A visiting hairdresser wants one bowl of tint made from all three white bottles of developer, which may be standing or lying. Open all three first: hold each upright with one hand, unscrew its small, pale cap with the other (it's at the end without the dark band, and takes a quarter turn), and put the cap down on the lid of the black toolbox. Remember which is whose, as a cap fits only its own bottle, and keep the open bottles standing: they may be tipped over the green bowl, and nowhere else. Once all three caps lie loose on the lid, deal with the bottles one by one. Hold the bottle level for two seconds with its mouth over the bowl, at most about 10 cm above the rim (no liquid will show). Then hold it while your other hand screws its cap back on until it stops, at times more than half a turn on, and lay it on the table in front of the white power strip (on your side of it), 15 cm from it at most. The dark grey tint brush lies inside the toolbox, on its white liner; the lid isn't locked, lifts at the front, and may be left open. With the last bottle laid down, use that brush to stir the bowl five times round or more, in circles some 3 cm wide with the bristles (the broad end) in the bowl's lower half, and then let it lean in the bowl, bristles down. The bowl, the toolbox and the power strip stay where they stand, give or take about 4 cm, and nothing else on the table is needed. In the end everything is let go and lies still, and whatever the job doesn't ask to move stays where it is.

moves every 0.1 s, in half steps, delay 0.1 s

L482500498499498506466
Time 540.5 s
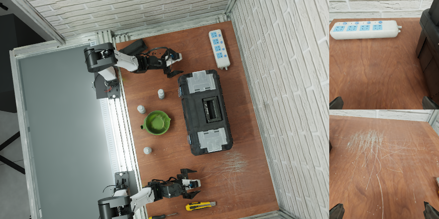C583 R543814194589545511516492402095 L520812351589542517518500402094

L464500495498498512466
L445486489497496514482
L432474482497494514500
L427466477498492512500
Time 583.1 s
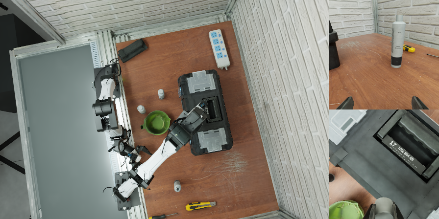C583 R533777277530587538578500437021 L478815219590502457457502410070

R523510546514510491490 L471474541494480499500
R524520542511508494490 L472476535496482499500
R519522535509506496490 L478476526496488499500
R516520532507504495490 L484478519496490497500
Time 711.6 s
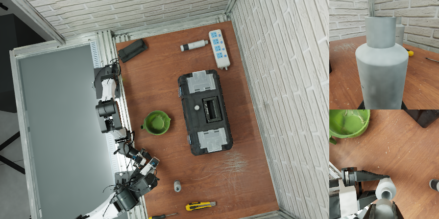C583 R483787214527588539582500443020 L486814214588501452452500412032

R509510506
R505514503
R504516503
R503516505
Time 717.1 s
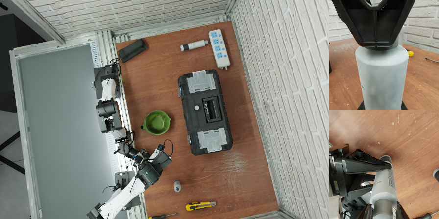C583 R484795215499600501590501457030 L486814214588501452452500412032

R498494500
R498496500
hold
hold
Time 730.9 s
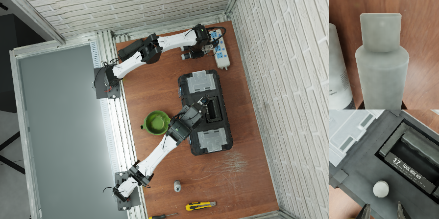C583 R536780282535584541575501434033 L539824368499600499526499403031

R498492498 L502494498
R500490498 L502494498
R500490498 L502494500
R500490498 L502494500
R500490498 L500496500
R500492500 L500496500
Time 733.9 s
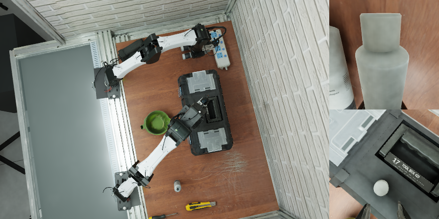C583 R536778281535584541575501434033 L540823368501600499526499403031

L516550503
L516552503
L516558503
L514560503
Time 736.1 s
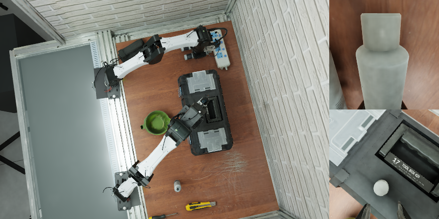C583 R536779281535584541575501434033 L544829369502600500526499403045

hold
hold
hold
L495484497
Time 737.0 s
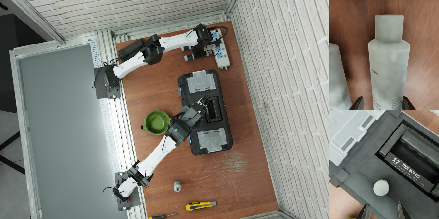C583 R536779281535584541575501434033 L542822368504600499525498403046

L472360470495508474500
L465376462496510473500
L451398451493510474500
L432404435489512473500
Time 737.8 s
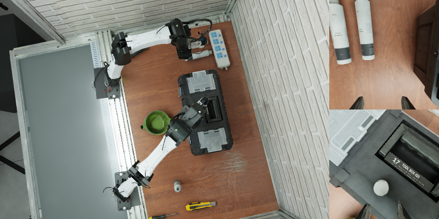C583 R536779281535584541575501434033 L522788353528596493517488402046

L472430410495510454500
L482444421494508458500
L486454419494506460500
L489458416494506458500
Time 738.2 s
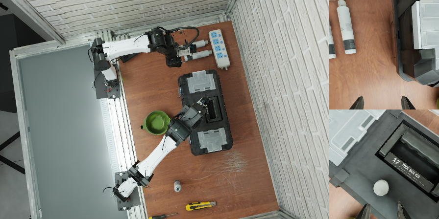C583 R536779281535584541575501434033 L515781340544589490509485402046

L488462410495508456500
L493466409495506456500
L498470412497506456500
L502476415496504458500
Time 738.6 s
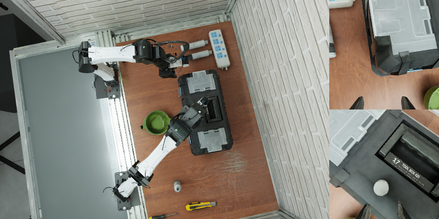C583 R536779281535584541575501434033 L510780324556582485499482402046

L508476442497500465500
L510476443495500464500
L511478437494500462500
L505484419492506461500
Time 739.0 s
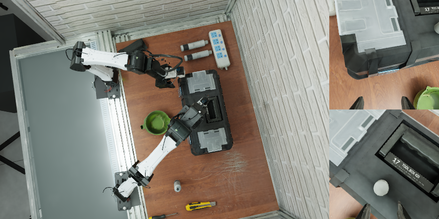C583 R536779281535584541575501434033 L509782313564575482493482402046

L507478438491504465500
L510472441489502463500
L512472433490502461500
L505480415488506461500
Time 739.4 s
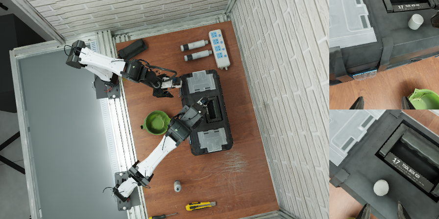C583 R536779281535584541575501434033 L507784302570568476486481403046

L508474440489502467500
L513470446487500467500
L513468437487502465500
L508476424487506465500
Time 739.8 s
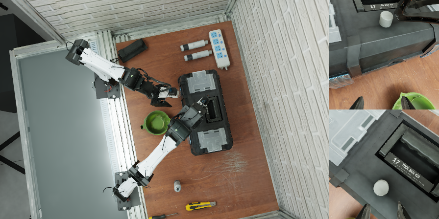C583 R536779281535584541575501434033 L507786291575560471479480404046

L504484413487508465500
L509484416487506465500
L511480420485506466500
L511476420485506466500
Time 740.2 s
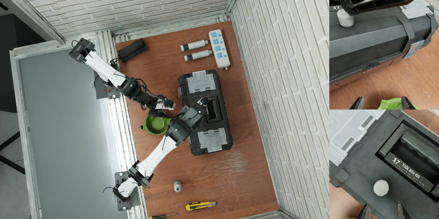C583 R536779281535584541575501434033 L505790276577552464469482407046

L509472418483508466500
L505472417483508466500
L503476417484508468500
L501476416486510468500
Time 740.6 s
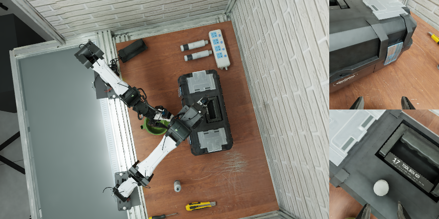C583 R536779281535584541575501434033 L505792263579543457461482410046

L501478416486510468500
L500478414486512468500
L500476412486512468500
L501472408484512468500
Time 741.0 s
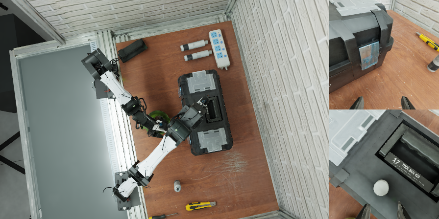C583 R536779281535584541575501434033 L504798250579538451453486413046

L506456434483508472500
L507448430481510472500
L508448424482510470500
L504460405482514470500
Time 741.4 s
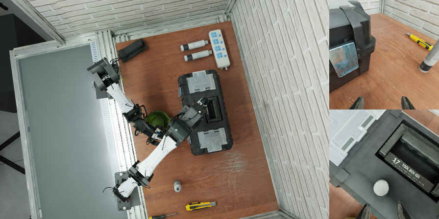C583 R536779281535584541575501434033 L505799240579530446447488416046

L500468424485512474500
L499466428485512474500
L500460422483512472500
L497464405482516470500
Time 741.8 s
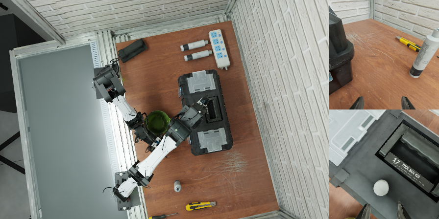C583 R536779281535584541575501434033 L505802228577524441441491420046

L494468423485514474500
L493470427485514474500
L494468423483516472500
L493472407482518470500
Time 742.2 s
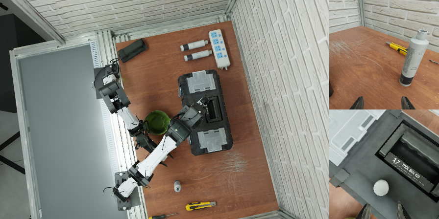C583 R536779281535584541575501434033 L506805217575516436436495423046

L488474428485516474500
L490478439486514479500
L495474448486512481500
L499474445486510481500
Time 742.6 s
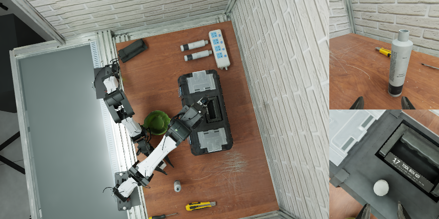C583 R536779281535584541575501434033 L506808207572509431431499427046

L496482452489510483500
L496484462490508488500
L498480469490508490500
L499478473489506492500
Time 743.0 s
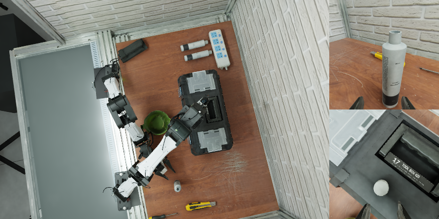C583 R536779281535584541575501434033 L508810201571506430430500429046

L501478478489506492500
L502482480491504492500
L502486482491504492500
L504486482491504492500
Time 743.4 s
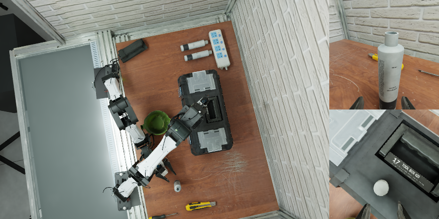C583 R536779281535584541575501434033 L509810198570505429429500430046

L503484486493504492500
L500478490493504494500
L495474493493504494500
L495476493493504494500
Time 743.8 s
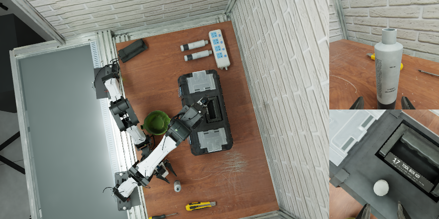C583 R536779281535584541575501434033 L509811197570504429429500430046

L495476493493504494500
L495476493493504494500
L497476495493502494500
L499478496493502494500
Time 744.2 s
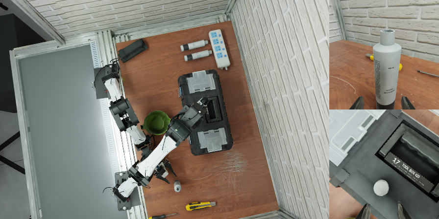C583 R536779281535584541575501434033 L509811197569503428428500431046

L498484498495500495500
L500488500
L500496500
hold
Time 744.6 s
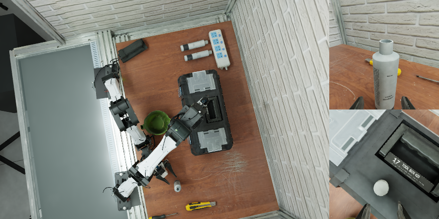C583 R536779281535584541575501434033 L509808197569500428428500431046

hold
hold
hold
L508510489502500502514
L515518479502500502514
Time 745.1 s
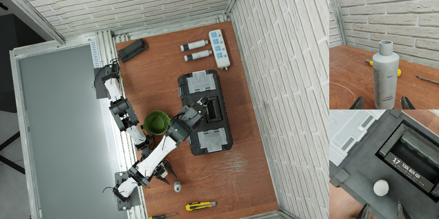C583 R536779281535584541575501434033 L509808196569499428428500431052

L523528470502500502508
L523544470505500505500
L520550474509500506500
L515546479509502506500
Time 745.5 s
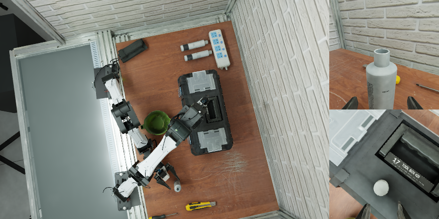C583 R536779281535584541575501434033 L512809191569496428428500431060

L511534488509502506500
L510530490507502506500
L512530492507500506500
L516532491505500505500
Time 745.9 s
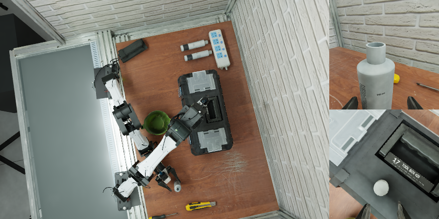C583 R536779281535584541575501434033 L513810188569496427427500431060

L516536491507500506500
L518538492507500506500
L515536495507500506500
L511530498507500506500
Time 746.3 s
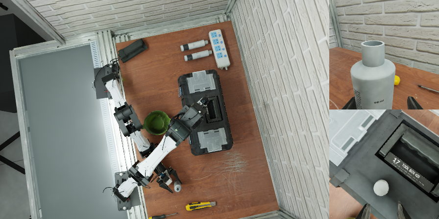C583 R536779281535584541575501434033 L515811186569496428428500431060

L508528502507500506500
L506526501507500506500
L506524501505500505500
L506524501505500505500
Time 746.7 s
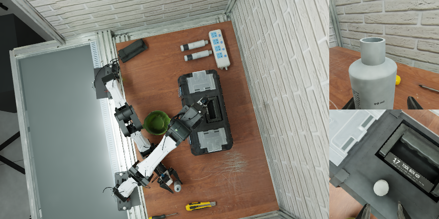C583 R536779281535584541575501434033 L515812186569497428428500431060

L505522503505500505500
L504516503
L502508502
hold
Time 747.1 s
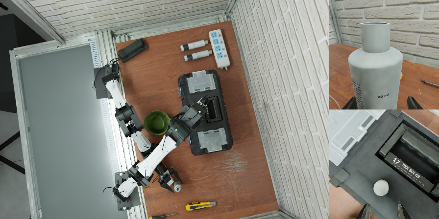C583 R536779281535584541575501434033 L516815187569500428428500431060

hold
hold
L498500500500500500460
L498500500500500500460
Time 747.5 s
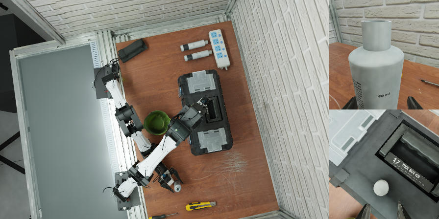C583 R536779281535584541575501434033 L516815187569500428428500431041

L498500500500500500460
L498500500500500498467
L498500500500500498467
L498500500500500500467
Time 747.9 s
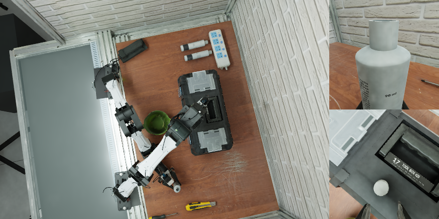C583 R536779281535584541575501434033 L516815187569501428428500431034

L498490500
L498482500502500500490
L500462500
L500442502
L498424502
L498408502498500498490
L498408502493500494490
L500410500489500494490
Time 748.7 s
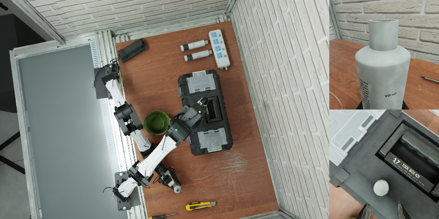C583 R536779281535584541575501434033 L516814187569507428427502431034

L500414500487500493490
L500416500488500491490
L498410500486500491490
L500408500484500490490
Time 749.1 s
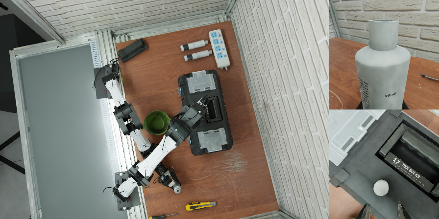C583 R536779281535584541575501434033 L516814187569508428427502431034

L500414500484500490490
L500430500487500493490
L498458500491500494490
L500488500
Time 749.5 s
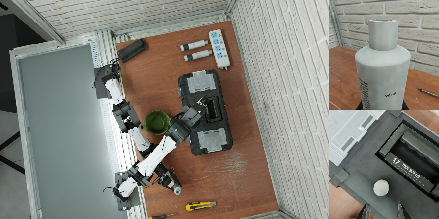C583 R536779281535584541575501434033 L516803187569501428427500431034

L500506500
L500512500
L500512500
L500514500
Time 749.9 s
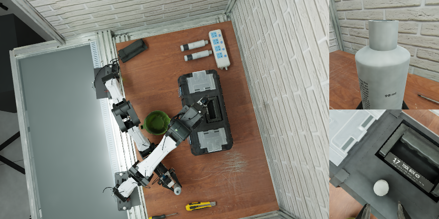C583 R536779281535584541575501434033 L516802187569500428428500431034

L500514500
L500514500
L500514500
L500514500
L500514500
L500514500
L500514500
L500514500
L500514500
L502512500
L502508500
hold
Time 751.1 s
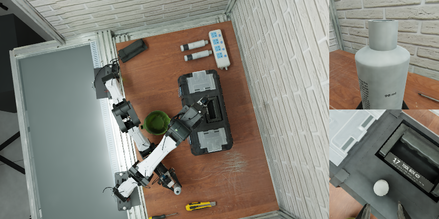C583 R536779281535584541575501434033 L516803187569500428428500431034

hold
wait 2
L493492515498500500490
L485486532496500499490
L472480555
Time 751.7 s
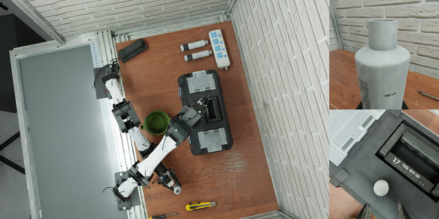C583 R536779281535584541575501434033 L515807189569503428427501431034

L465450570489500496490
L474408554482500490490
L475390552478500489490
L470400557482500490490
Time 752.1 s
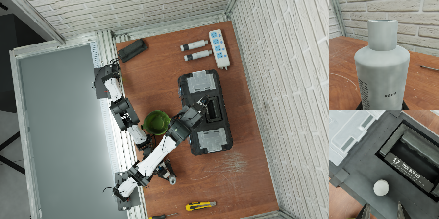C583 R536779281535584541575501434033 L509811198569506428427502431034

L469422559487500493490
L465430562489500496490
L460432563489500496490
L458434565491498496490
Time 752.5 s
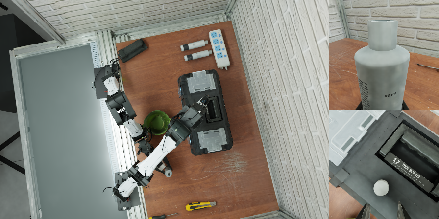C583 R536779281535584541575501434033 L503809210569508428427502431034

L456428562489498496490
L454426562488498498490
L448432565488498498490
L442434563488500499490
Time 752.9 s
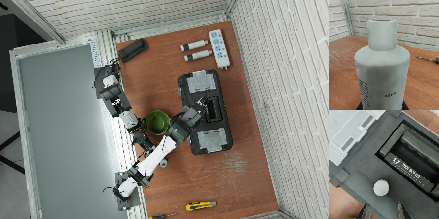C583 R536779281535584541575501434033 L496805221569510428428503431034

L442438563488500499490
L441442565487498501490
L460448545487498501490
L462452545484498507490
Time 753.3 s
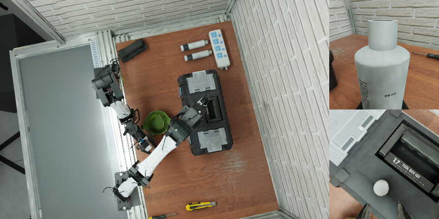C583 R536779281535584541575501434033 L487801232568510428427502431034

L460458553481496512490
L454466562482496517490
L457470560474496525490
L463476558466496534490
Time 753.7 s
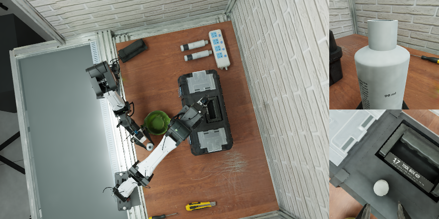C583 R536779281535584541575501434033 L480796240568508428428492431034

L473492552465496542490
L479502543464496546490
L486508530465494548490
L489516524467494548490
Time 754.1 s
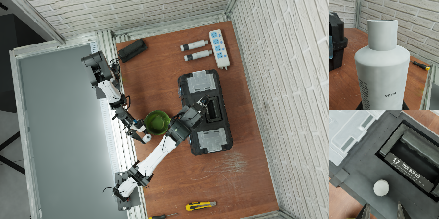C583 R536779281535584541575501434033 L477796247569509428433467433034

L490514518469494551490
L492510517469494551490
L495506513469492553490
L495508513470492553490
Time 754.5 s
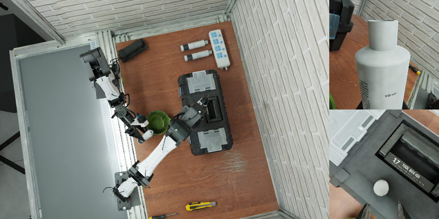C583 R536779281535584541575501434033 L475797249568513428446444438034

L496512511472492553490
L496512509472490553490
L496508507469490551490
L501502506467488550490
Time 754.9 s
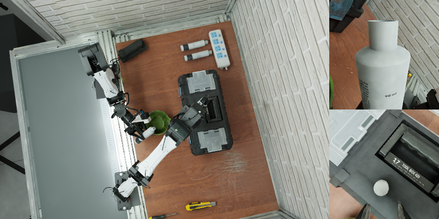C583 R536779281535584541575501434033 L474799251567521429465425444034

L501498504465488548490
L504494503463486548490
L505492503463486548490
L506492501463484548490
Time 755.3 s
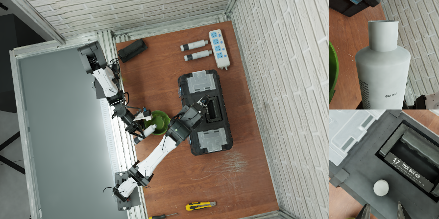C583 R536779281535584541575501434033 L474802252566526430486412454034

L508490502462484547490
L506490501462484547490
L508490502464484544490
L508488500467484538490
